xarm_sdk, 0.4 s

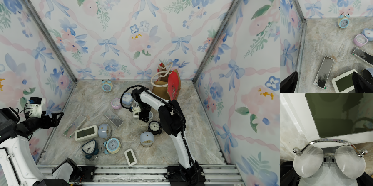R 349 -104 37, -7 -23 -97, 98 -20 -2, 92. L 243 410 260, 80 -5 -59, -7 -100 0, 91. Camera -46 -48 796, 63 0 -78, 0 -100 0
right.set_servo_cartesian([349.1, -104.0, 37.1, -178.7, 13.7, 78.8])
right.set_gripper_position(850)
left.set_servo_cartesian([243.3, 410.3, 260.1, -179.9, -53.6, -4.0])
left.set_gripper_position(847)

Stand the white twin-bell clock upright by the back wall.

right.set_servo_cartesian([351.1, -103.0, 39.9, -179.2, 13.2, 78.6])
left.set_servo_cartesian([243.4, 410.0, 260.2, -180.0, -53.6, -4.0])
left.set_gripper_position(850)
